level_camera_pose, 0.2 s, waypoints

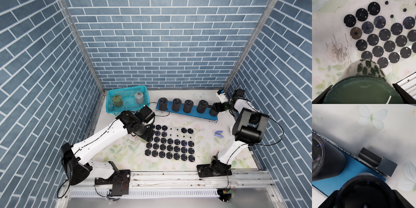R 460 767 594, -20 80 56, 95 1 32, 69. L -69 682 335, 16 95 26, 85 0 -53, 78. Camera 883, -1 78 63, 100 1 0
R615692398480580556595501532069 L483670334516595526585500447078

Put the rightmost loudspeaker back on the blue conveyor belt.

R615692398480581555595502532079 L483670334516595526585500447066
